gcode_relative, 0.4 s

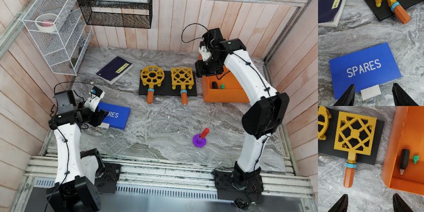R 414 -134 217, 37 11 -92, 27 -96 -1, 60. L 221 305 152, 64 -30 -71, -43 -90 -1, 49. Camera -186 33 894, 52 3 -85, 7 -100 1

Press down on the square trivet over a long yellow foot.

T1 G91 G1 X-3.1 Y-0.9 Z2.6 A-0.1 B0.2 C-0.1 S60.0
T2 G91 G1 X0.0 Y0.0 Z0.0 A0.0 B0.0 C0.0 S50.0
